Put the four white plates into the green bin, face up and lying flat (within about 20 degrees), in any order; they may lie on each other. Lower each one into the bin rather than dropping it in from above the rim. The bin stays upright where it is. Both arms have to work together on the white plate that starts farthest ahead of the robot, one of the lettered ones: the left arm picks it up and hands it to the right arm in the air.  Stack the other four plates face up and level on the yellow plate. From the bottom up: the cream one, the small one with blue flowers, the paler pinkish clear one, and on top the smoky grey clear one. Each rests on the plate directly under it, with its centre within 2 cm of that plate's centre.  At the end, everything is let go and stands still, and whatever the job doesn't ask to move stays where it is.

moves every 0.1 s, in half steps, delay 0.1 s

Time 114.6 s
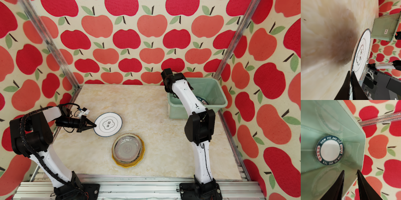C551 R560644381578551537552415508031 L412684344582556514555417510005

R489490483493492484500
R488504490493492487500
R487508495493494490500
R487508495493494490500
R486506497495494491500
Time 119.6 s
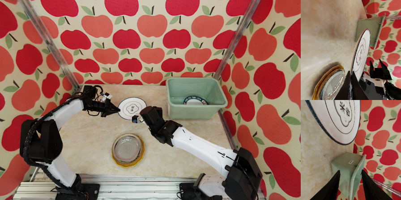C551 R503649345497553585496415553050 L453661357585552513550414514005

R454480483510470507500 L524478540513498505496
R452482481508470509500 L527474540515498505496
R465480486508478509500 L520480539515498505496
R469478488510480510500 L516494534511498503496
R473478489511482509500 L514496536513498505496
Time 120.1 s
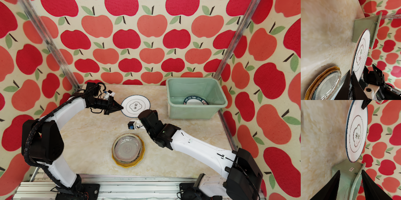C551 R496651342485554583488416553050 L458657358585551513549414514005

R472480488510482507500 L516494537513500505496
R473476489510482507500 L516494537513500505496
R475476491511484509500 L514498536513500505496
R476478492511484509500 L515502533510498505496
R478478491510484507500 L515504533510498505496
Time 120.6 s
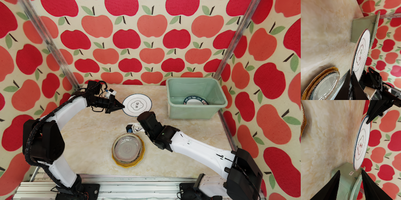C551 R492653340478554581483416552050 L460655359585551513549414512005

R480474494510486510500 L513504534510498505496
R486472497510490510500 L509504536510498505496
R490472498510494510500 L504504537513498505496
R493472498511494509500 L503504535511498506496
R493472498511494509500 L503506533511498506496
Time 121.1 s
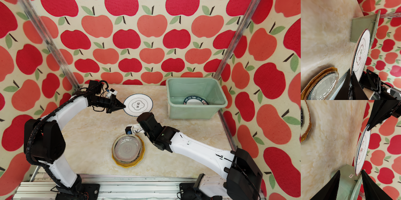C551 R490653339475555580481416551050 L461655359586550512549414513005

R494472500511496509500 L503506533513498505496
R493472501508496509500 L503506527511498503496
R494478503507498507500 L502502520510498502496
R496490501 L502498514508500500496
L501494510
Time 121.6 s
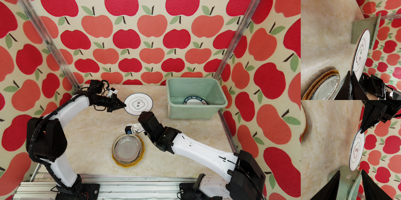C551 R489650339471551581483414548050 L461656362584552514551415511005

L500496506
hold
hold
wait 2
R498512516
R495518530
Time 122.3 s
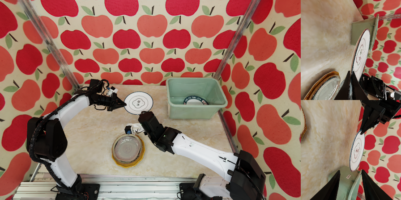C551 R489650339471549582484413547050 L462656363584552515551414509005

R495522535
R492528538
R490524536
R489516532
R491512531
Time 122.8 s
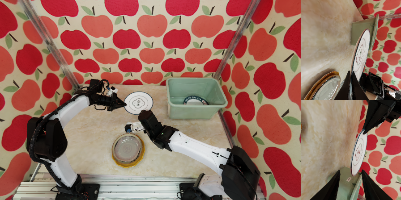C551 R488653343471550582483414547050 L462656363584552515551414508005

R491506528
R489504529500500503490
R489504529501500501490
R489502529501500501495
R491496525
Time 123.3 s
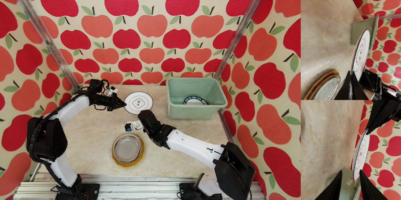C551 R487656345471551581483414548041 L462656363584552515551414508005

R492494521
R494492520
R495492518
R495494518
R494494517
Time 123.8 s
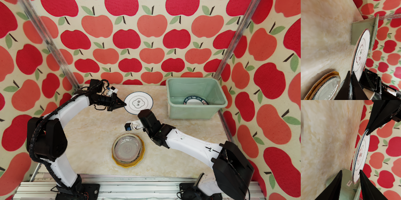C551 R487656347470550581483414547041 L462656363584552515551414508005

R497496514500502500460
R498500507500502500460
R500500503500500500484
hold
hold
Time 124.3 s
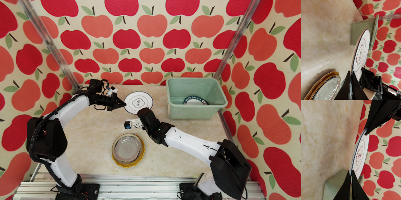C551 R486656348471550581483414547005 L461656364584551516551414508005

hold
R497484506504502504497 L499510496496498504516
R495468510510502507497 L496518496493498507516
R491454514514502512497 L489524494491496508523
R490434518519504518497 L482530495490494512511
R490436518518504519497 L469524496490494512506
R490442515515504516497 L459516494491494514500
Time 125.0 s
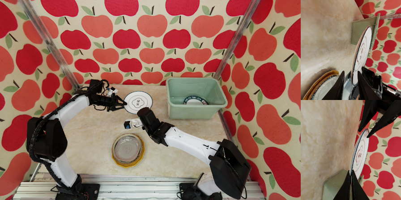C551 R485655349470549582484413546005 L461656362584552514551415510030

R513438520518512510497 L445502494494496511500
R536430527521522508497 L434490494495496513500
R558420536525534504497 L428488493498496510500
R577410541527542502497 L430490489500496508500
R589404542528548501497 L437494485500498506500
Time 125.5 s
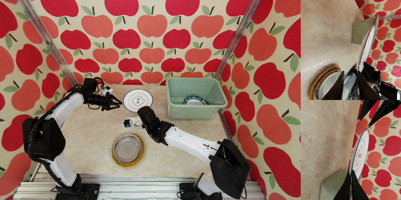C551 R487652352473546584485411544005 L453654362584553514551415512030

R585406532525544501497 L448486483504502502500
R583414524521542499497 L454476483507504499500
R584420520518542499497 L454472486510504499500
R589426518517546501497 L468476489507504502500
R590434517514548503497 L482484490
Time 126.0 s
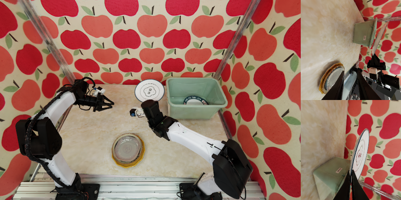C551 R500644359496539592490408538005 L443652360585551515550414511030

R591440516511550506497 L493492490
R593448514508552509497 L495498491
R593458514505554509497 L495498494
R593474514503554509497 L496498496
R590488514501556507497 L497498497
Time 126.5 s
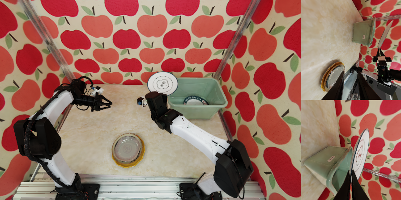C551 R515635365519535592503406535005 L441650359585550514550414509030

R592494510498556507497
R590494509501556507497 L497502500
R593490506503556509497 L496502501
R595490504504556507497 L496502501
R593490503503556506497
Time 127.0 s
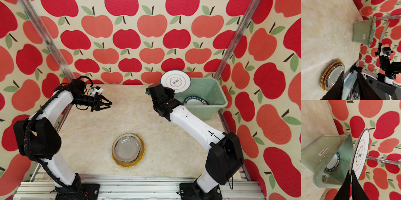C551 R529635371543538582518408533005 L441650359585551514550414509030

R591490500501556504497
R588490497500554503497
R588492494499554501497
R589494490499554499497
R568496482499540496497
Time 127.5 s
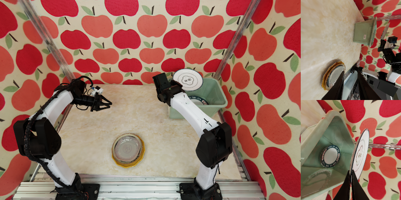C551 R543633377561542567535410526005 L441651359584552514551415509030

R562496478499538493497
R556494478497536491497
R556488486502536490497
R550490480500530489497
R548492475499526487497
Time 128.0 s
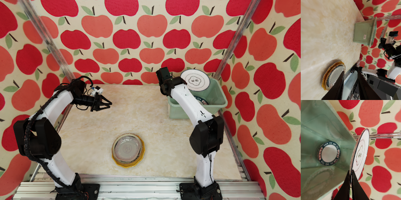C551 R551635380570546555543412519005 L441651359584552514551415509030

R540488476499524487497
R539484480500524486497
R540484481500524486497
R540488479499522484497
R540486479498522483497
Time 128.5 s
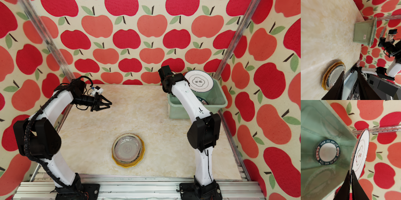C551 R555635381574547548547413514005 L441650359584552514551415509030

R537484479498520483497
R529482478498518483497
R525484474496514481497
R521484472496510481497
R519482474496510481497
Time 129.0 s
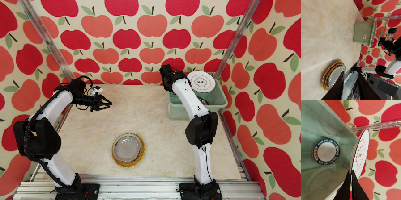C551 R558636381576548544548413511005 L441650359584552514551415509030

R521482475498508480497
R521482475498508480497
R518484478498508483497
R513478482499506487497
R509476486502504490497
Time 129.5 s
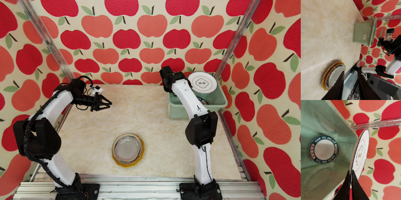C551 R559636380580545541544411512005 L441650359584552514551415509030

R506480492503502494497
R502484496
R500488497
R499490499
R499490499
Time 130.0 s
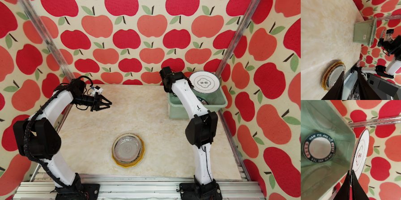C551 R561635378582541539540409511005 L441650359584552514551415509030

R500492500
R499492499
R500496500
R500496500
hold
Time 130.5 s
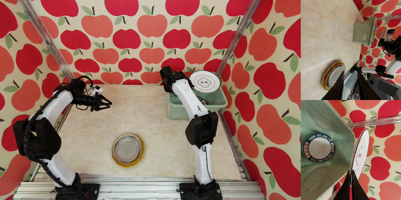C551 R561634378582541539541409510005 L441650359584552514551415509030

hold
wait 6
R503532506498504510497
R508562512497508517497
R508580514494510522497
R512606519489512527497
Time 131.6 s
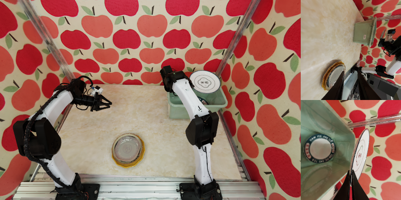C551 R561634378581543539544410508005 L441650359584552514551415509030

R511628523485512528497
R506638521484510526497
R505646517482506528497
R502648514482504528497
R502642514484502526497
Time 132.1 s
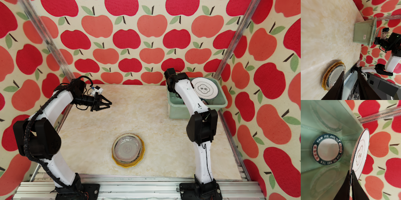C551 R564648380577555533556417507005 L441650359584552514551415509030

R502636514485498528497
R502640514485496528497
R500618511487494524497
R497600511488494522497
R495590513491492520497
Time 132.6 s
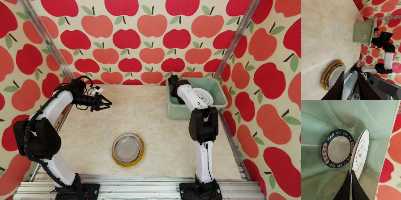C551 R567666381569566528566426513005 L441650359584552514551415509030

R496588507490492518497
R497588503488494517497
R494572500488494517540
R492562500488496514540
R487562495485496514532
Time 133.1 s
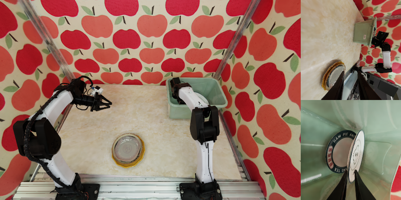C551 R567673382564571529570430515031 L441650359584552514551415509030

R486564488484496512507
R481562485483496514500
R478558482483496514500
R472520482487502507481
R471480481491510503481
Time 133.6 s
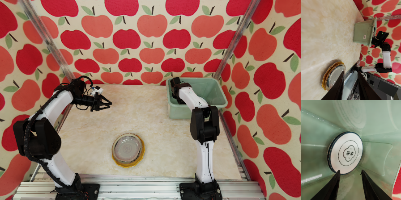C551 R567673382563572530571432515045 L441650359584552514551415509030

R468434481500514494490
R470412476502516484500
R477420458495508474500
R483426447490502466500
R486448439481492460500
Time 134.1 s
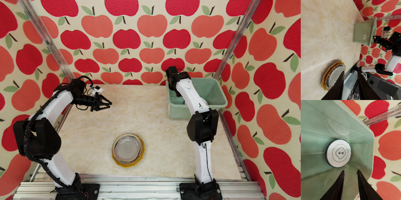C551 R561648383568563537567426502031 L441650359584552514551415509030

R485438437486484459500
R486428439493478457500
R486424444497476456500
R490458471497482467500
R492494497495490480500
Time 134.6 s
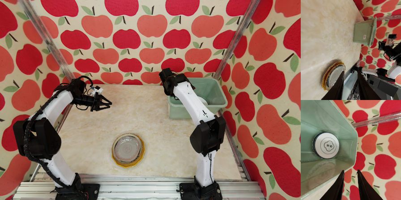C551 R557631370577545544547412509031 L441650359584552514551415509030

R494526511492496488500
R495542513488498493500
R495544510486498494500
R495542510486498497500
R494540508487498498500
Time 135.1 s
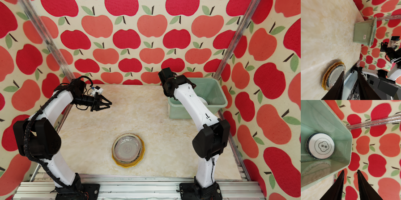C551 R557627370579540547541409508031 L441650359584552514551415509030

R494536508490500498500
R496530507492500500500
R496520504
R499508499
hold
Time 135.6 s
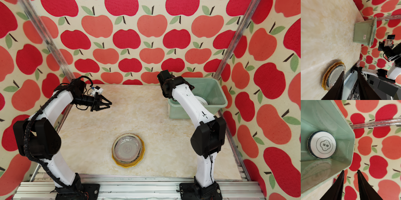C551 R557632371579540545539409513031 L441650359584552514551415509030

hold
hold
hold
hold
hold
hold
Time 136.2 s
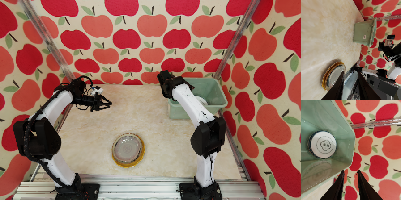C551 R557633371579541545540409513031 L441650359584552514551415509030

hold
hold
R500496500
R500496500
R500496500
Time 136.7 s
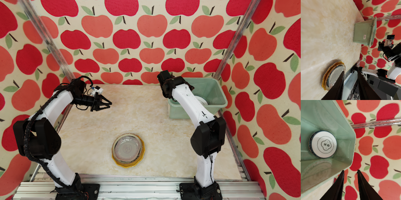C551 R556633371579541545540409513031 L441650359584552514551415509030

R500496500
R500496500
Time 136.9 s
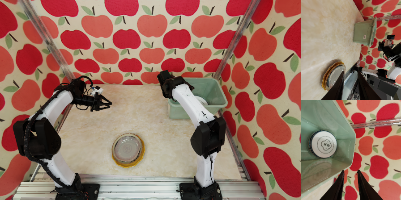C551 R556633371579541545540409513031 L441650359584552514551415509030

done
